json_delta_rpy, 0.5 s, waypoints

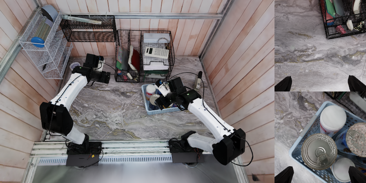R 243 -157 170, 43 37 -82, 65 -76 1, 86. L 388 205 197, 54 -13 -83, -24 -97 0, 86. Camera -189 0 948, 53 -2 -85, -2 -100 1

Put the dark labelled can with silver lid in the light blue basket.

{"right": {"position": {"x": -18.2, "y": -12.0, "z": 23.8}, "rotation": {"roll": -0.3, "pitch": 0.8, "yaw": 0.7}, "grip": 1.00}, "left": {"position": {"x": -0.1, "y": 0.0, "z": -0.2}, "grip": 1.00}}
